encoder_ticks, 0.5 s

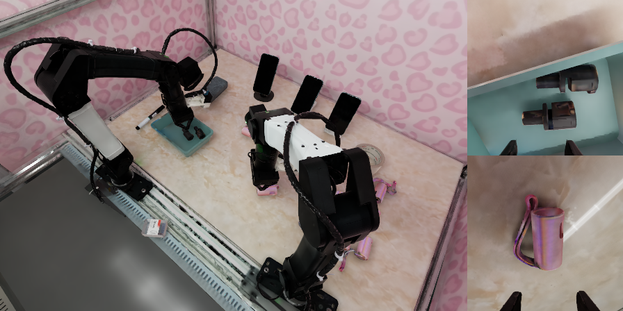R joints 48 95 69 -64 0 102, 194 -93 78, -1 -1 -100, -81 -59 1, 40. L joints -13 84 55 -55 0 17, 258 249 68, 9 -3 -100, -48 -88 -2, 34. Camera -169 -224 733, 49 31 -81, 53 -84 0
2593,3129,2830,1315,2049,3207,40,1904,3007,2676,1421,2053,2237,34

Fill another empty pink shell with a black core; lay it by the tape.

2593,3129,2830,1315,2049,3207,39,1919,3026,2716,1381,2054,2563,34
